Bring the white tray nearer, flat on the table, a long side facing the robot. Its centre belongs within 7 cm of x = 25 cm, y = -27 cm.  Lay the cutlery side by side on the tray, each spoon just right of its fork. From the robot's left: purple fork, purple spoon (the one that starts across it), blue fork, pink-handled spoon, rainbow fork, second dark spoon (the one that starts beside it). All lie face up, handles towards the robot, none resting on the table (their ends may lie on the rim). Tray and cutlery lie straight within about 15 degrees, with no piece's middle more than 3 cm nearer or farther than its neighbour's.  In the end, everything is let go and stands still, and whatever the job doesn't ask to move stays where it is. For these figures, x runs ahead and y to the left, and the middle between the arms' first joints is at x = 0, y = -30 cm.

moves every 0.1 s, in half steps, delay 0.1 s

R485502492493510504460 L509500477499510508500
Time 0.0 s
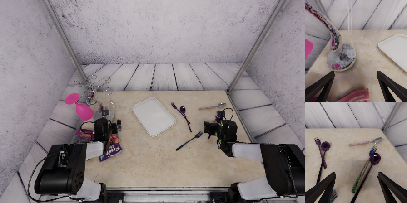C549 R593681363507549587600497494094 L432678366488545588599505511093

R472504482487520509460 L517500452497520515500
R458504473479532515460 L531496434495532525500
R460494471477542517473 L542484435499542530500
R466494469474550519483 L549486450497546534460
R469504461470554518500 L556500458493548535460
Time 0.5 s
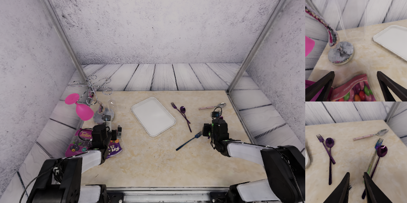C549 R582681360512560579599503483028 L436677355496546589598518495074

R474512451467556517500 L553508470491550536460
R476516447466558516500 L547510478489550536479
R476520444463558516500 L541510483490550538489
R475526443462558514500 L543504489491550536500
R475524440461558513500 L546494498494552536500
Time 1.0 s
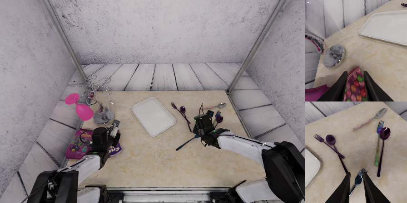C549 R570682354521575562589511457028 L444680350510553584587537466034

R475522437462556511500 L546484505497552534500
R470518434462556511500 L547484509497552534500
R466518429462554511500 L548490507497552534500
R462520430461552513500 L551496507495552534500
R462522430461552513500 L551502507493552535500
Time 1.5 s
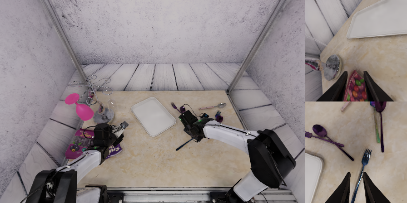C549 R558684348526588540572510431028 L451679351522559578563552443034

R475526437461546510500 L549502508492550533500
R487528445465542509500 L549500508492550533500
R504520455473530502500 L548500507492550533500
R510510465480520498500 L546502505492550533500
R510502475486510496500 L545504504490550535500
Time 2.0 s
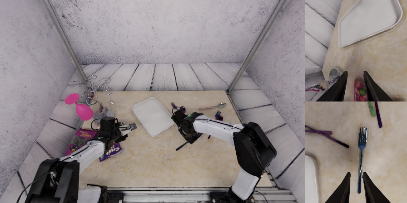C549 R553688341524595520555504417028 L459679354529568568531560426034

R511498482490506495500 L545506501490550535500
R511498485492504494500 L545504501490550535500
R512498487492502494500 L543506501490548535500
R511500488494502492500 L541506502490546535500
R509502492495500494500 L541508502489546536500
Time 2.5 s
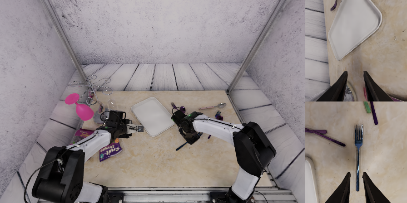C549 R553688340525595517553501415028 L468680356533577555495560420034

R506502495 L541510502489546536500
R504500499 L538512502489544536500
L523512496489532528500
R501498504 L516512494489530528500
L512512495491530526500
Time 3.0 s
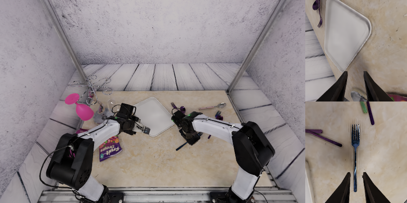C549 R554688339527595515553498415028 L475681358530584545467553422034

L514510498492528525500
L513510497492530525500
L509512495491530526500
L507512496490530525500
L506514495490530525500
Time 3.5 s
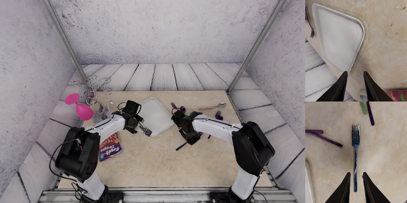C549 R554688339527595515553499415028 L478683360524590537444544430034

L503516492491530526500
L501512489491522521500
L498508488492514512500
L497504490492508506500
L496502493494504505500
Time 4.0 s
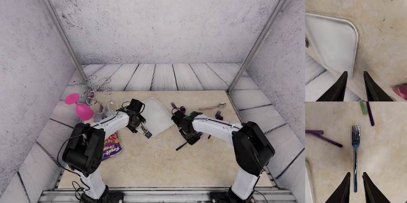C549 R554688339527595516553499415028 L479685359520592533432537437034

L498500494495502504500
L499500496494502502500
L499500496
L500502497
L500502494
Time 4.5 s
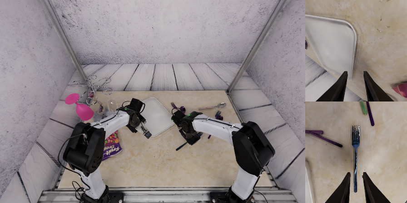C549 R554688339527595516553499415028 L479685359519593531431535437034

hold
hold
hold
hold
L508514509
L514530517
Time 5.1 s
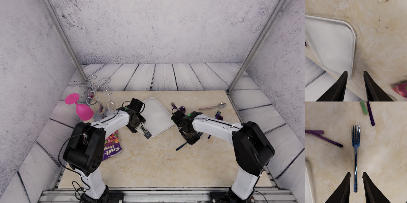C549 R554688339527595516553499415028 L479685359518594530430534437034

R503516503 L519542523500502500500
R505532506 L525542526
R509546508500502500500 L525536529506502498500
R514554504 L520534530507502496500
R518552500 L516528528507500496500
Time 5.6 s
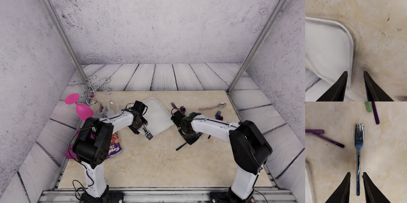C549 R554693341526595517553500415028 L481695361518595527429531437034

R517546501 L515522524507500496500
R516538500 L513510521507500496500
R516532500 L511504517507500496500
R513524497 L510500512506500498500
R512518495 L508500509
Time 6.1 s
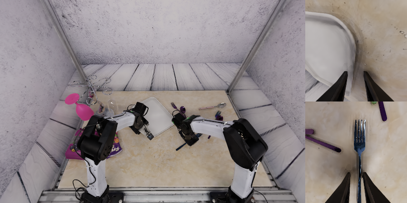C549 R555698342526595517552501415028 L482699363518594528429532437034

R511514491 L506500508
R512514490 L506500508
R512512487 L506502508503500497489
R514514485495500497500 L505504506503500497489
R511510488 L504502505502500499488
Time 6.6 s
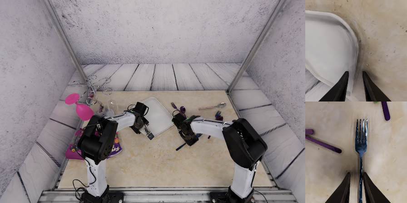C549 R556699343526595518553501415028 L483699364519594529429533438027

R509508492 L504502502502500499493
R509508492
R508508491
R508508491
R506508492
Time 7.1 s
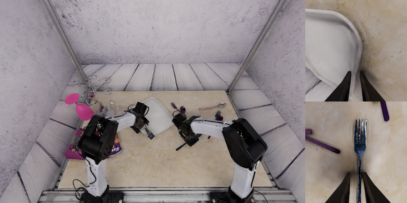C549 R556699343526595518553501415028 L483699365519593530429535439018

R506508492497502500472 L497502497497498500482
R506508492496502498472 L497502497497498500482
R503508492496502501491 L497502497497500500495
R503508492 L498502494
R503506492 L498502494
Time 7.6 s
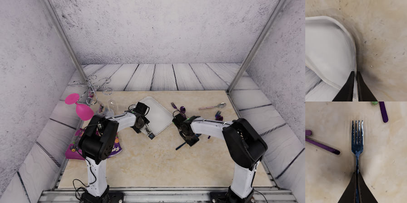C549 R556699343527595518553501415005 L484699365520593531429535439003

R503506492 L497502497
R503486492 L499488496
R503466492 L499474496
R503428492 L497448497
R498388494 L497424497
R490376503504500505497 L497430497
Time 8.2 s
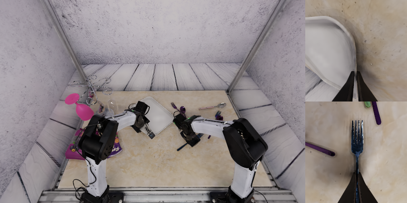C549 R558697341530595513552496415005 L484697365519594529429533438003

R487386506506498508497 L499440498
R495414497 L500450503507500496497
R496436493 L503454510512500495497
R495442497 L503456513512500495497
R490440501504500505497 L505460515512500495497
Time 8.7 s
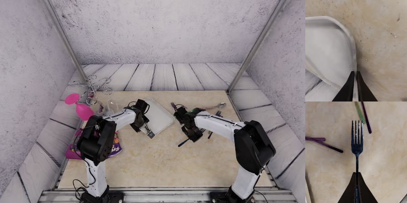C549 R558685341530595513552495415005 L483693362517596524428529437003

R488440505506500508497 L507468520513500494497
R488440505508500506497 L507476523513500497497
R490440503508500506497 L505484522510500497497
R488442505508500506497 L504490520509500498497
R488448505509500508497 L504492517509500498497
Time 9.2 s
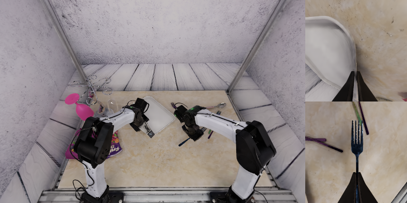C549 R558681341530595512552494415004 L483690362519595526429532437003

R488454505509500508497 L503492513507500499497
R488456505509500508497 L502496509
R488458505509500508497 L500498503
R488458505509500508497
R488464505509500508497
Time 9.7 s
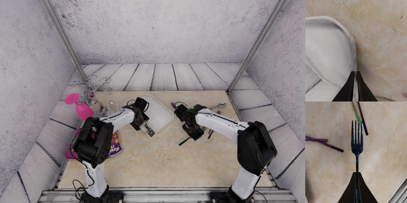C549 R558678341529595513552496415004 L484689364520594529429534438003

R493478504505500506497
R496494501
hold
R497504500
R498504501
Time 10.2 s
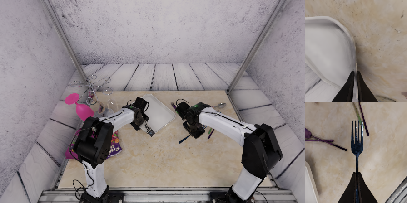C549 R557675342526595516552500415004 L484689364519594530429534438003

R498504501
R498504501
hold
hold
hold
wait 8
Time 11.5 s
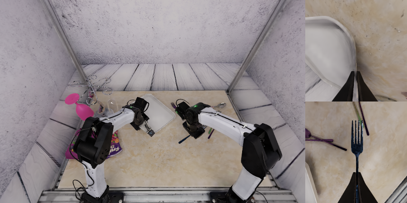C549 R557675342527595515552499415004 L483689364519594530429534438003

hold
L513500473499490498497
L528502447499480498497
L533502437497474500497
L542502432499470498497
L538504436500464500497
L532508430500458500497
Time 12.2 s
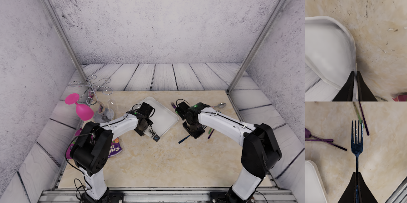C549 R557675342526595516552499415004 L491688352516594531435534432003

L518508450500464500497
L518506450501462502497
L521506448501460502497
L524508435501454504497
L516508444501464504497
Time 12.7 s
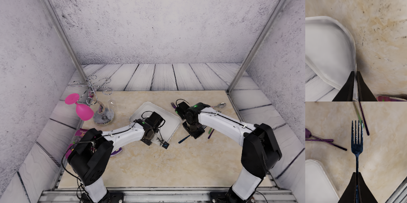C549 R557675342526595516552499415004 L500688340513593534449536422003

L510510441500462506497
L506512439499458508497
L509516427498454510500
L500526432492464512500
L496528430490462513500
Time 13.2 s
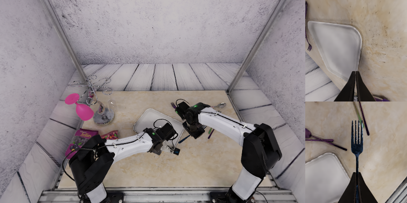C549 R557675342526595516552499415004 L510685327511591539463540416000

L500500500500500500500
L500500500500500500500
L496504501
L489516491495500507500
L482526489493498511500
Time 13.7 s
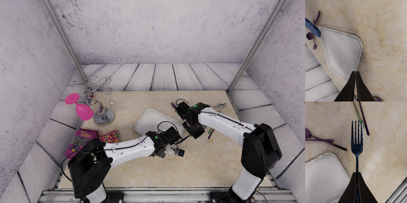C549 R557675342526595516552499415004 L512682327514589542468545416000

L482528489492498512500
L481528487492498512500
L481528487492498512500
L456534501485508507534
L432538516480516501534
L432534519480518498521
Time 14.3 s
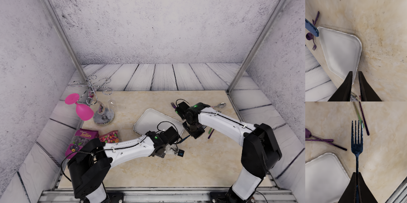C549 R557675342526595516552499415004 L510684328514591540467542416022

L437518528484526490500
L458506525486532483500
L460510518484534482500
L465512514485530486500
L474512506487530488500
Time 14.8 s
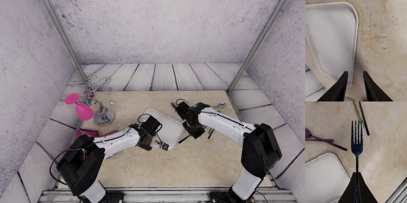C549 R557675342526595516552499415004 L494688336521594528461534415033

L483510501488528489500
L483512499488524489500
L485512497489520491500
L488514495489516493500
L489516493488514495500
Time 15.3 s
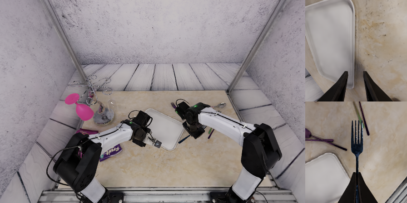C549 R557675342526595516552499415004 L490687339529593523454534418033

L489518493488512495500
L486518493486512496500
L489516493487510498500
L494514492489508496500
L501512492490506498500
